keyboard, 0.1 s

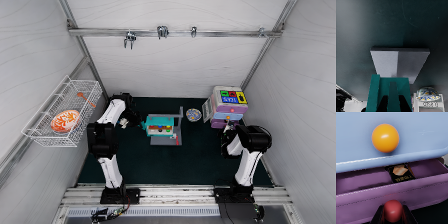R 429 820 544, 31 27 91, 95 0 -32, 24. L -164 721 487, 42 91 -2, 0 2 100, 10. Camera 865, 1 76 64, 100 -1 0

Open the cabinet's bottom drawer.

R> r2 s8 k1 x5 L> x10
